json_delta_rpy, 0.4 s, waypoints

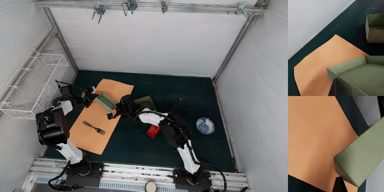R 357 173 103, 38 72 -58, 62 26 74, 0. L 417 303 151, 62 -67 -40, -78 -58 -24, 0. Camera -130 -40 977, 57 4 -82, 7 -100 0

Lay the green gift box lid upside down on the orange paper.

{"right": {"position": {"x": 48.2, "y": -13.8, "z": 9.8}, "rotation": {"roll": 2.4, "pitch": -6.8, "yaw": -10.2}}, "left": {"position": {"x": -18.3, "y": 4.6, "z": -37.1}, "rotation": {"roll": 0.8, "pitch": 8.8, "yaw": 3.2}}}
